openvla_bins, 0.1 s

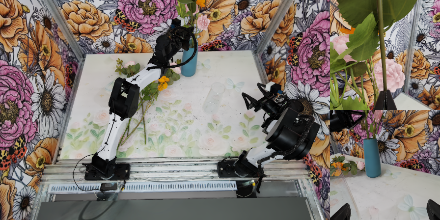R 400 -91 840, -54 -73 41, 84 -48 25, 94. L 123 -375 851, 70 -71 9, 67 60 -44, 3. Camera 888, -2 -48 -88

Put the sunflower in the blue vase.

128 128 128 128 128 128 254 130 129 134 124 125 131 0
